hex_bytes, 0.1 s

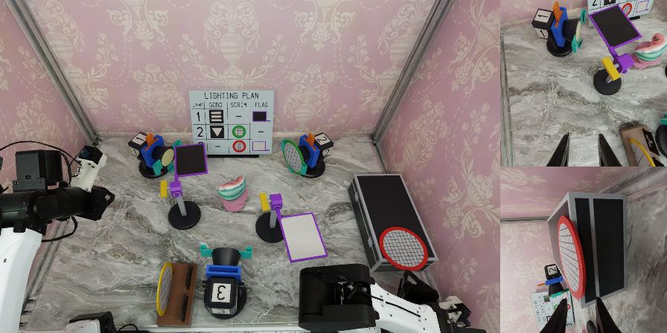R 410 772 263, 20 41 89, -9 91 -40, 27. L -337 596 393, 17 76 63, 97 0 -25, 27. Camera 879, 1 77 63, 100 -1 0

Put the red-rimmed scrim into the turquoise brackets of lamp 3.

7EA7DF8688057DE7D2B9D800800800800800800B8D
